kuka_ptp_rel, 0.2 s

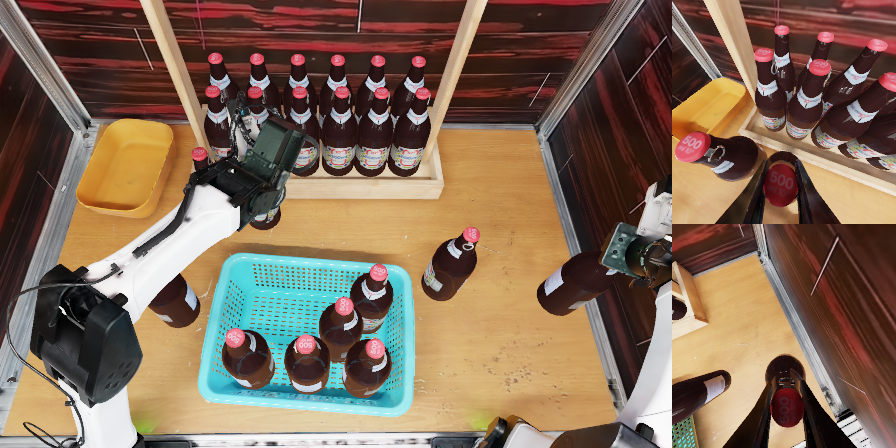R joints -36 76 77 -55 -7 -10, 287 -485 251, 52 -23 -82, -41 -91 0, 29. L joints -33 112 98 -33 -41 -37, 487 117 223, 78 28 -56, 35 -94 2, 29. Camera -7 -12 867, 48 -4 -88, -1 -100 3

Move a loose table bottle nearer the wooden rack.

R: PTP_REL {A1 0.03, A2 0.42, A3 0.20, A4 -0.28, A5 0.10, A6 0.16}
R: GRIP(0.0)
L: GRIP(0.0)
